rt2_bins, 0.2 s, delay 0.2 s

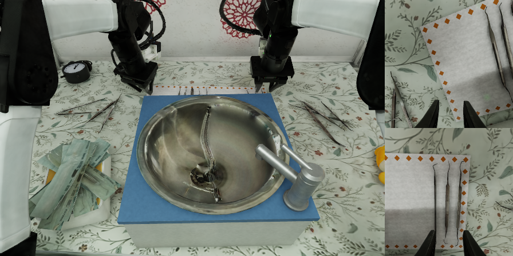R 484 -171 81, 25 -2 -97, -2 -100 2, 34. L 485 174 74, 24 -8 -97, -38 -92 -2, 29. Camera -71 13 486, 70 3 -72, 3 -100 -2

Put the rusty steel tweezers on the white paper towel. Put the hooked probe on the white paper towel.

0 123 107 129 128 124 136 160 125 149 128 129 128 101 174
